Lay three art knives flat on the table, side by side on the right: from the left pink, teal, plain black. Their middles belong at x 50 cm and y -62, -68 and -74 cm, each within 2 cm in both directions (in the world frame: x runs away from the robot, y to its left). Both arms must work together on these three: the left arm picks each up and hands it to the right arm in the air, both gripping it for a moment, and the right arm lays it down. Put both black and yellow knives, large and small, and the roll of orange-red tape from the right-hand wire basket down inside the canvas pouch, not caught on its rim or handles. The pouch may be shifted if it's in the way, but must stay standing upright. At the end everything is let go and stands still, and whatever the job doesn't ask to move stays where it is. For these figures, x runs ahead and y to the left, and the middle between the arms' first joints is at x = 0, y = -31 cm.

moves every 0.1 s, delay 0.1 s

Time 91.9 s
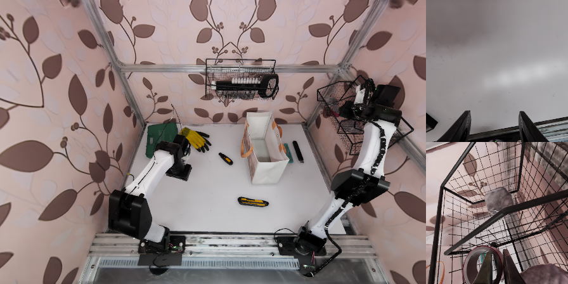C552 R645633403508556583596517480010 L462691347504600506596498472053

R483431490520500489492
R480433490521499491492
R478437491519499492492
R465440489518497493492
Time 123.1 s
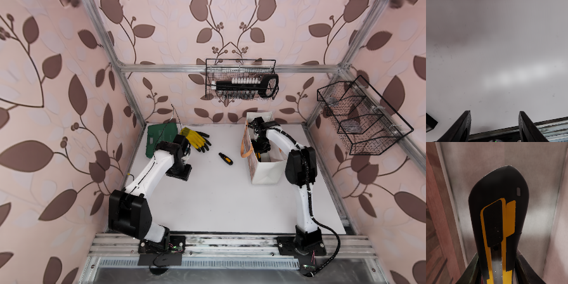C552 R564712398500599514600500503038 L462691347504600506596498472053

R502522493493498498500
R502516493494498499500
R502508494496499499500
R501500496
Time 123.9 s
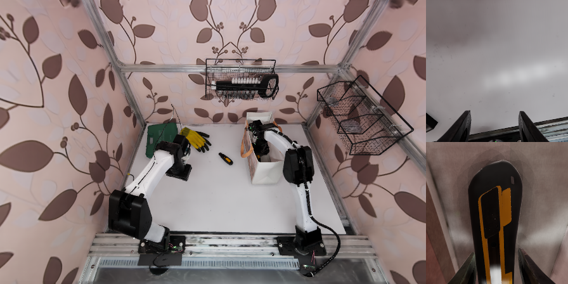C552 R564718397501600508600498505044 L462691347504600506596498472053

R496432495512502501500
R496416495515503501500
R495412494516503500500
R494413494516502500500
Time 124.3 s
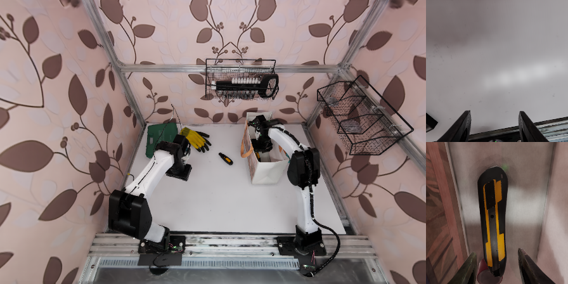C552 R564700395500598517600500504044 L462691347504600506596498472053

R495415494517502501500
R498415494518501502500
R500412494520501503500
R499408495523500504500
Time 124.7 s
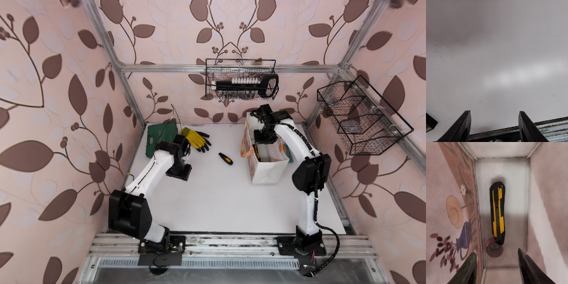C552 R563681394498596529600501504044 L462691347504600506596498472053

R499407495524500504500
R483417494524497500500
R469427493525494496500
R458456492520493492500
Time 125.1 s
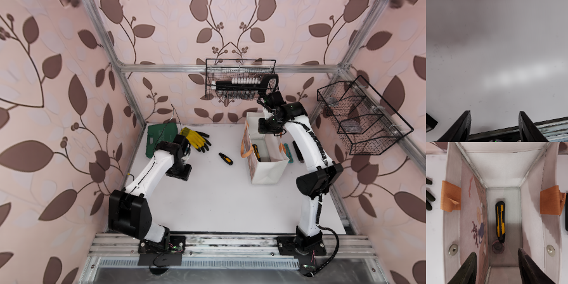C552 R560657394494587549600503507044 L462691347504600506596498472053

R457477492515493490500
R461487498514496489500
R475489504513499492500
R473497507512499491500
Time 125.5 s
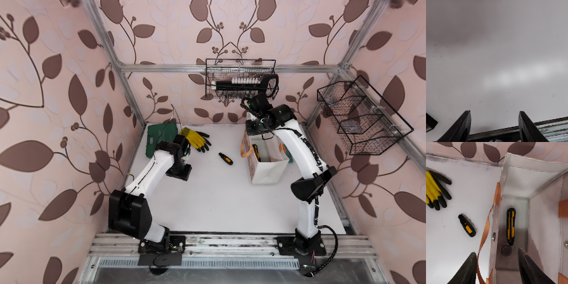C552 R544651389496581559598492519044 L462691347504600506596498472053

R469504509511498490500
R462511508510496489500
R466509507508496491500
R470510507508496491504
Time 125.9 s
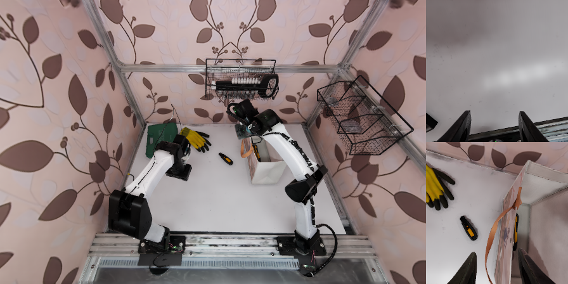C552 R535655389500579562596482523044 L462691347504600506596498472053

R472511508507495491500
R468513507508494491500
R471510506507495493500
R474516506504494494506
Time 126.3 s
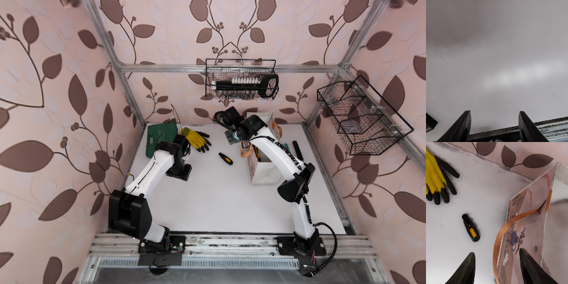C552 R526662389503578562591472530047 L462691347504600506596498472053

R480522508502493494506
R480528509500492493500
R482524507500493495500
R482530506497492496506
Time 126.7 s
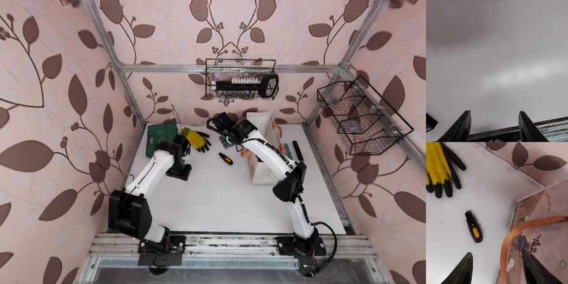C552 R521670390505580560586466538052 L462691347504600506596498472053

R484533506495491498506
R484539506493490498500
R486533506494492499500
R487536506493492500505
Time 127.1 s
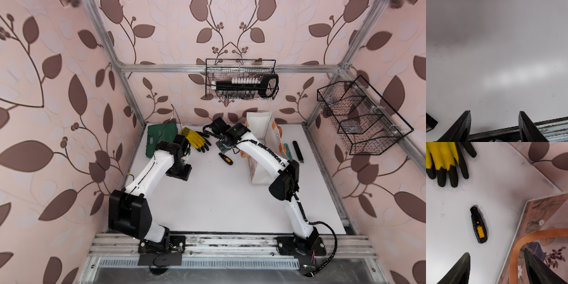C552 R517683390504585553579465550058 L462691347504600506596498472053

R491536507492493501505
R493536508492493501500
R494535509492494501500
R493524506495495501500
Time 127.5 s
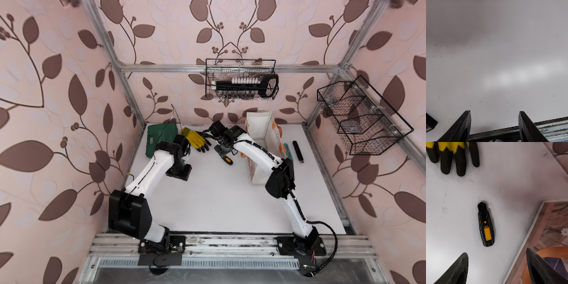C552 R517692391502589546576469557062 L462691347504600506596498472053

R493518505497496502500
R492511505498496503500
R493509506499497503500
R495512507498498502500
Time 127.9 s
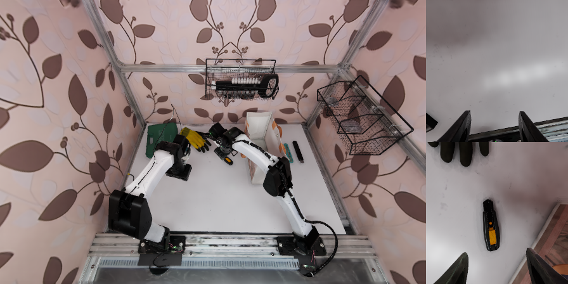C552 R516699391501592539573473563062 L462691347504600506596498472053

R495512507498498502500
R495510506499498502500
R495507505
R495506505499498502500
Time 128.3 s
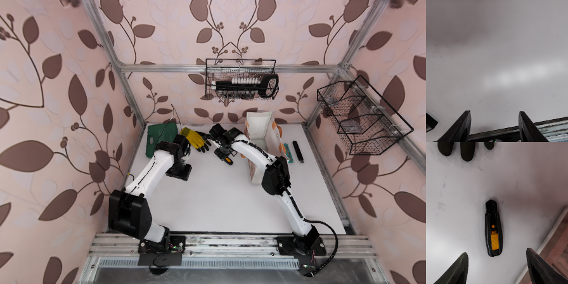C552 R516703392500593536572475565062 L462691347504600506596498472053

R495507505
R496506505
R497502504
R497499504
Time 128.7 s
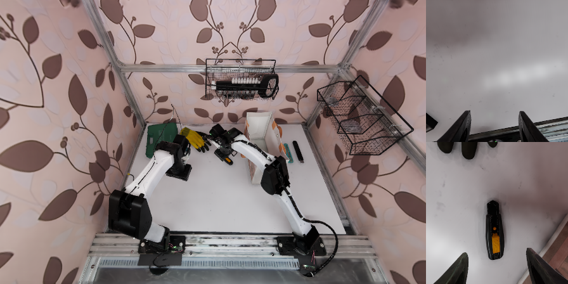C552 R516705392500594535571476566062 L462691347504600506596498472053

R497499504
R497499504
R497499504
R497499504
R497499503
R498499502
hold
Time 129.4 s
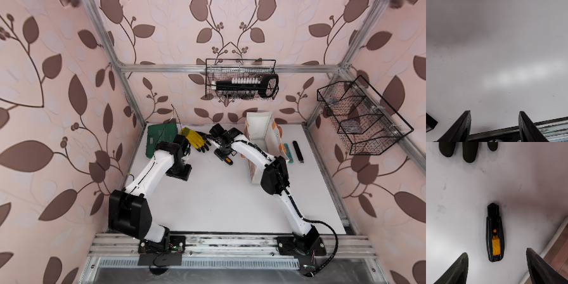C552 R515705393499594535571476566062 L462691347504600506596498472053

hold
hold
hold
R500512503500498500489
R500521506500497500489
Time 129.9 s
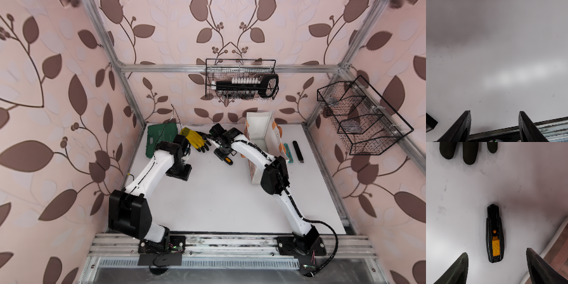C552 R515705393498593536571476566060 L462691347504600506596498472053

R500529506499495500494
R501526505499495499500
R499523504499496499500
R498519503
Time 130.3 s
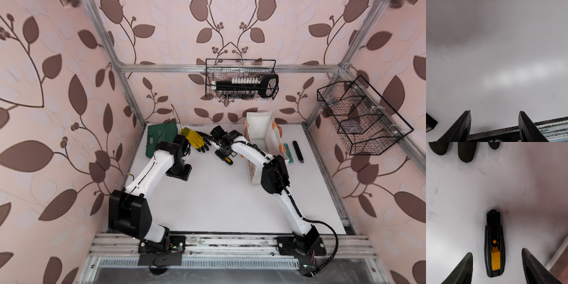C552 R515711396497593536570476568052 L462691347504600506596498472053

R499517501
R501516500
R502516500
R502516500
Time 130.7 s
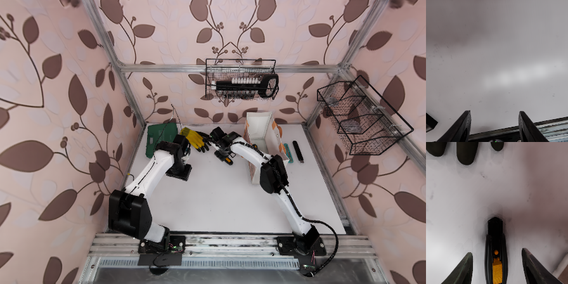C552 R514715397496593536569476569052 L462691347504600506596498472053

R502517499
R502517498
R502514497
R503510497
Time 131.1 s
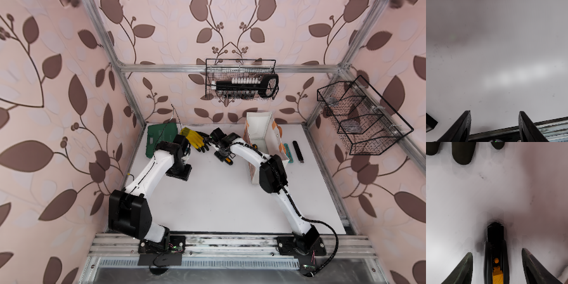C552 R514718398496593537569476569052 L462691347504600506596498472053

R503508496
R503507496
R503508496
R503507495
R503506496
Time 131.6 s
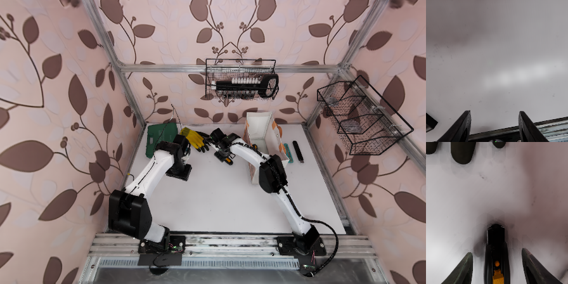C552 R514719398496593536569476569052 L462691347504600506596498472053

R502504497
hold
hold
hold
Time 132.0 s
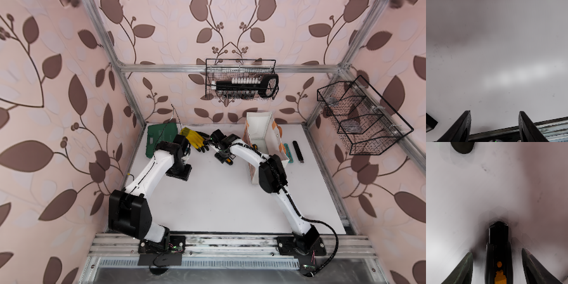C552 R515720397497594535568476570052 L462691347504600506596498472053

hold
R500499500500500500460
R500499500500500500460
R500499500500500500468
R500499500500500500471
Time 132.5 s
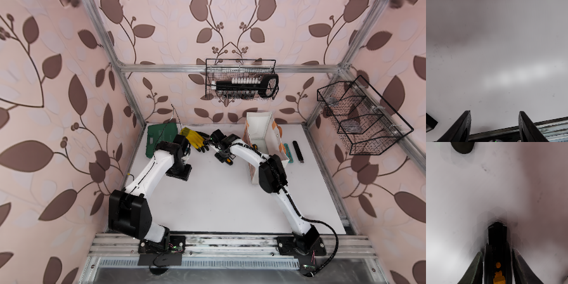C552 R515720397497594535568476570030 L462691347504600506596498472053

R500499500500500500471
R500499500500500500471
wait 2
R500486498
R500473497501501501490
R499452497504503503490
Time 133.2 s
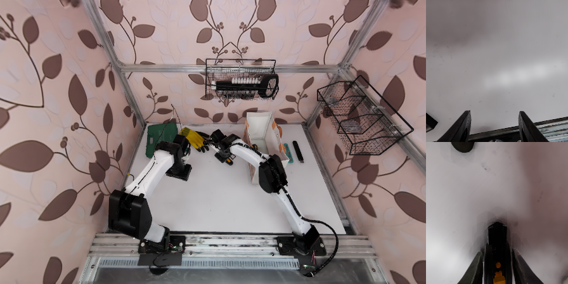C552 R515720397497594534568476570030 L462691347504600506596498472053

R497434499507505505490
R495416500513509509490
R496423502513508510490
R496415502516510511490
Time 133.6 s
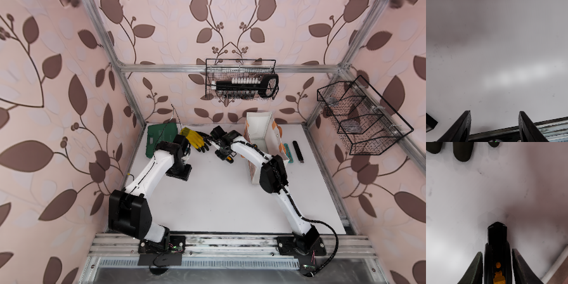C552 R515707397495593538572477566030 L462691347504600506596498472053

R497413501517513512490
R499412499518515513490
R499428499515512511490
R507421497515514513490
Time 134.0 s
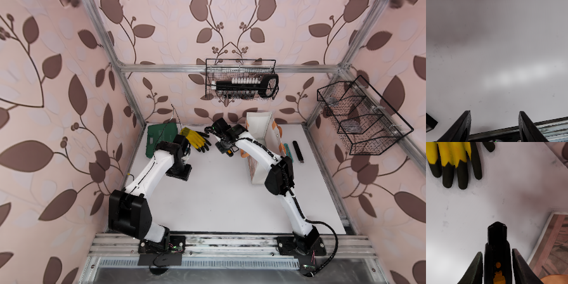C552 R515692397492588547579477557030 L462691347504600506596498472053

R514416496515517515490
R512431496513514512490
R520425494512516513490
R526423493512518514490
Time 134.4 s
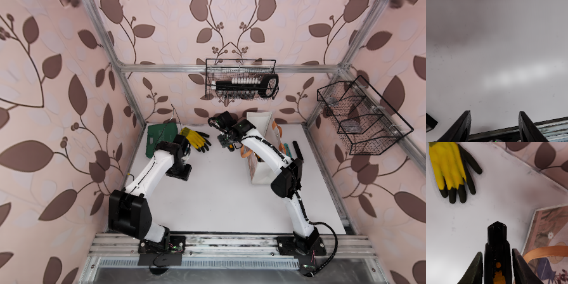C552 R517676396490582556587481545030 L462691347504600506596498472053

R538421492510520516490
R531433493509516513490
R540431494509517514490
R543442496507516513490
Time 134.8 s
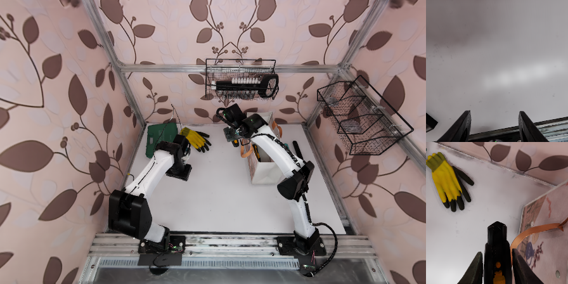C552 R526660394489578561595490530030 L462691347504600506596498472053

R547451497505515512490
R549455498504513511490
R533464496504509509490
R531472497502506508490
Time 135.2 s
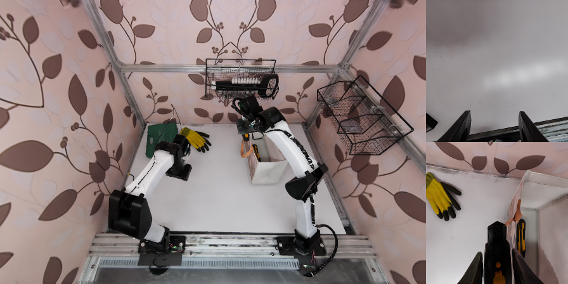C552 R539653395492577563598496517030 L462691347504600506596498472053

R530477499501504508490
R531479500500503507490
R532478500501504507490
R520476497503502505490
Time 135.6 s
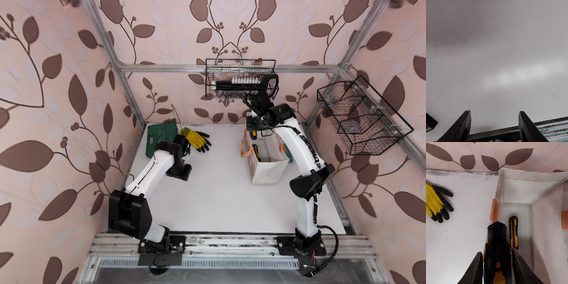C552 R550653398493580559599501510030 L462691347504600506596498472053

R513476496504500505490
R511475496505499504490
R511475497505499504490
R513475498506500503490
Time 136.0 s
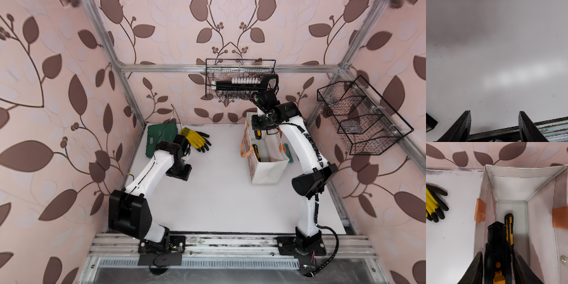C552 R554654398492582557599503510030 L462691347504600506596498472053

R512474497506500503490
R510474497506500503490
R509475497506499503490
R510475497506499503490
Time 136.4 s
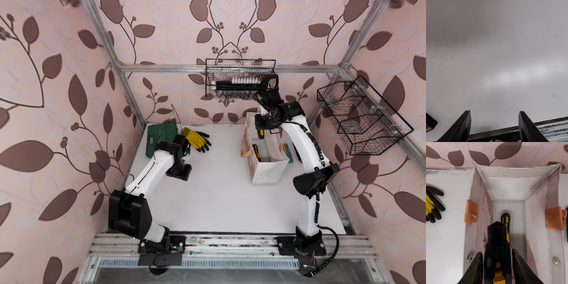C552 R557654399492583556600504509030 L462691347504600506596498472053

R508475497506500503490
R505474496507500503490
R502474496507499503490
R501474496507499502490
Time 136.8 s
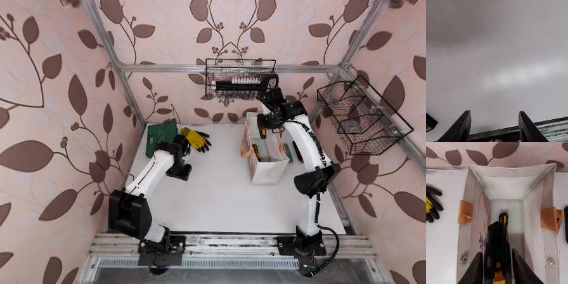C552 R559654399491583555600505509030 L462691347504600506596498472053

R501474496507500502490
R501474496507500502490
R501476496507500502490
R501482497505500502490
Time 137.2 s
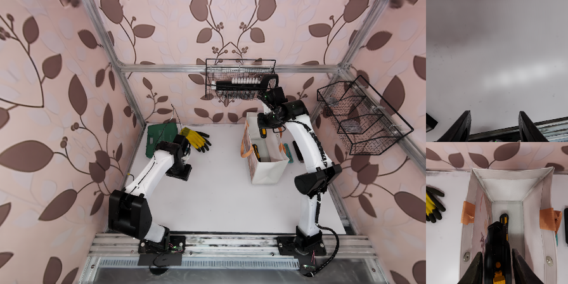C552 R559650398490581558599506509030 L462691347504600506596498472053

R500490499503500501490
R499500503
R498506504
R498507504
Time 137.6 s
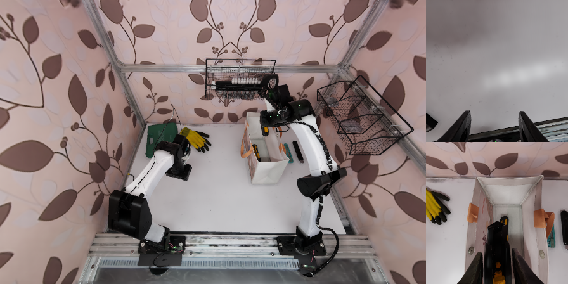C552 R560646397489579561599507509030 L462691347504600506596498472053

R498506504
R498506504
R498506504
R498506503
R499505502
R500503501
hold
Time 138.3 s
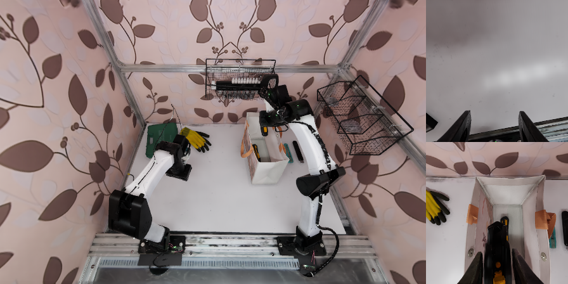C552 R560647398489579560599507509030 L462691347504600506596498472053

hold
R501516500497498499490
R503531501495496498490
R504543501493496498490
R506536500495496499490
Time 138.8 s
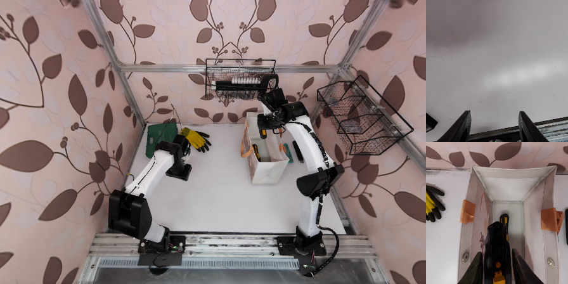C552 R559657399490584554599504511030 L462691347504600506596498472053

R504513501501497501490
R503508501502498501490
R502511501501498501490
R503512499
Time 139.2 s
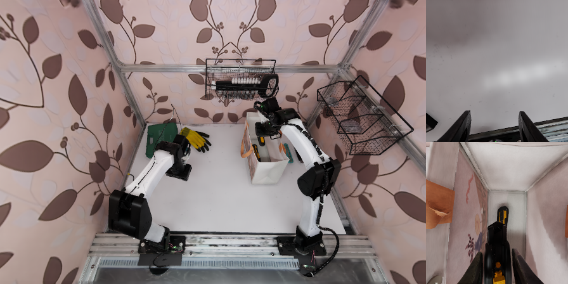C552 R560671400491588547599503513030 L462691347504600506596498472053

R504520499498499500490
R504525500497500499490
R503520501
R504529501496500499490
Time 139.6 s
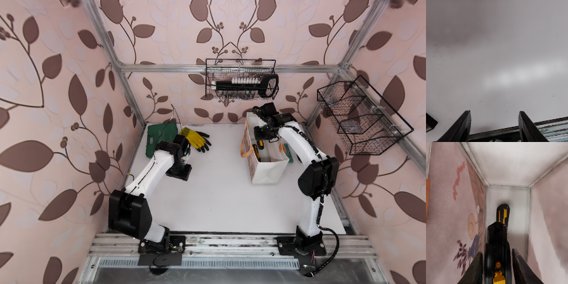C552 R561679400491589544599503514030 L462691347504600506596498472053

R505538502494500498490
R505536501494500498490
R505542500493500498490
R505543499492500498490
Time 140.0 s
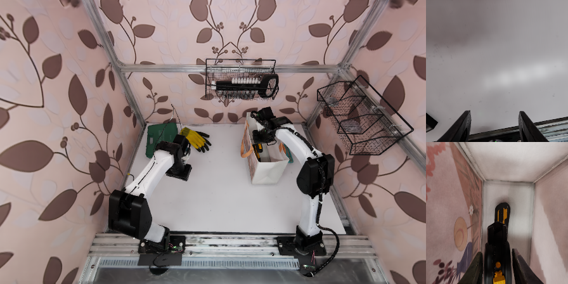C552 R561690401493591540599502513030 L462691347504600506596498472053

R505534499494500499490
R505538499494500499490
R506541498493499499490
R505534498494499499490
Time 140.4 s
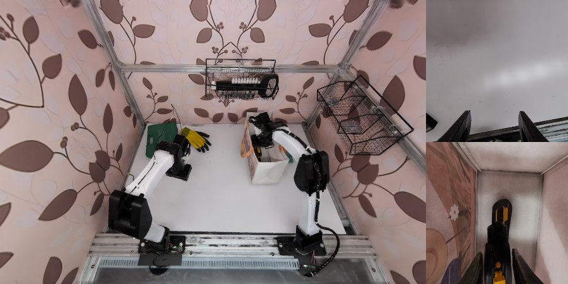C552 R562699402494593536599501513030 L462691347504600506596498472053

R505534498494499499490
R504532496494500498490
R504528496494500499490
R505531495493500498490
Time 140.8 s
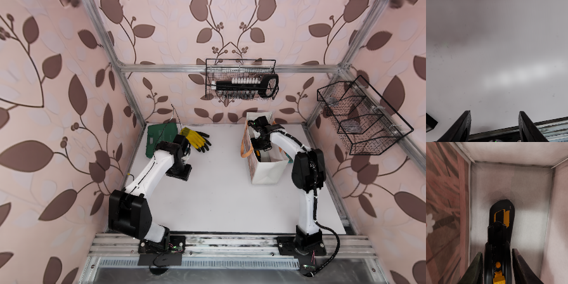C552 R562707404494594535599501514030 L462691347504600506596498472053

R505529493492500498490
R505527491492500498490
R505523488492500498514
R505520487492500498511
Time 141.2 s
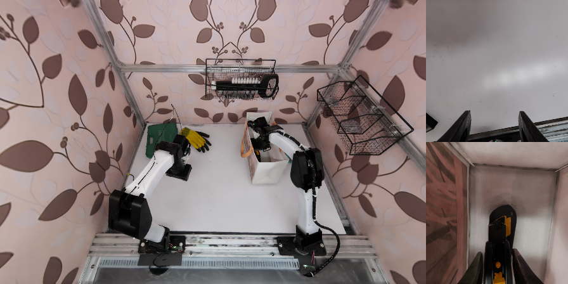C552 R562709405494594535599501514030 L462691347504600506596498472053

R506520487492500498510
R505516487493500499500
R505510489494500499500
R503504492496500499500
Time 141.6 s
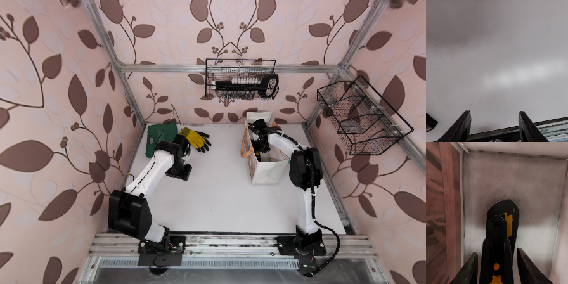C552 R563714403496595530599500514041 L462691347504600506596498472053

R502500496
hold
R499488499502500501500
R498476500504500501500
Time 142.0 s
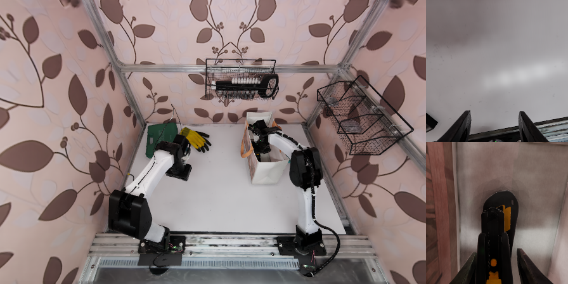C552 R564715402496596527599500514041 L462691347504600506596498472053

R496457500507500502500
R495438499510501503500
R493418500513501504500
R494426504514501504500
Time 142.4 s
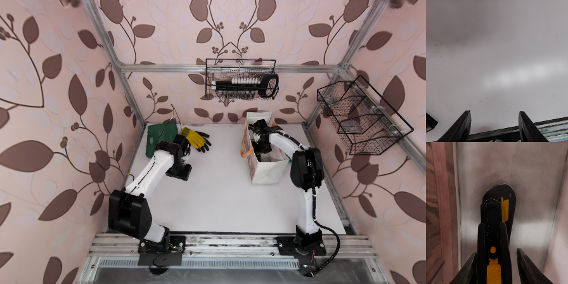C552 R564710400496596527599500514041 L462691347504600506596498472053

R494424504514501504500
R494427498513501504500
R493422495513501504500
R493412493515501505500
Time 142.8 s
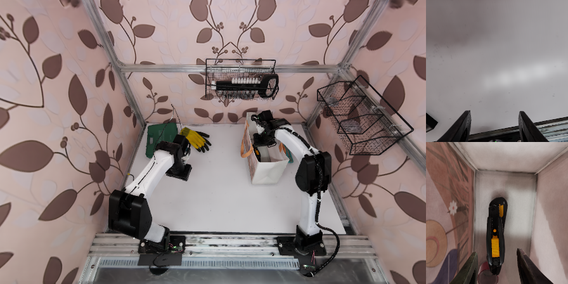C552 R564693401494593537599501514041 L462691347504600506596498472053

R493427495513501504500
R495426493514501504500
R496427491513502504500
R495419490514501505500
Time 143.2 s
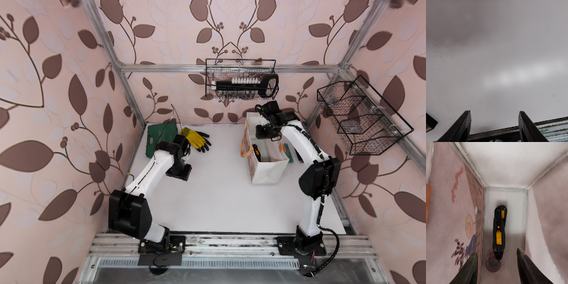C552 R562674401490588546599503515041 L462691347504600506596498472053

R495416490515501505500
R497422489514501505500
R498448488509502503500
R499471490505502501500
